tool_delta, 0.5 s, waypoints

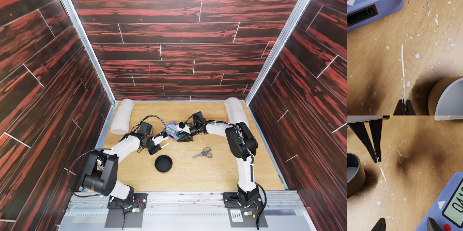R 27 802 472, -88 46 -15, -12 8 99, 43. L -92 811 399, 48 86 18, 48 -9 -87, 0. Camera 876, 0 77 63, 100 1 0

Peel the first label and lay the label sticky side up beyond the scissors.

R531468519511512488501 L525498480491511527500
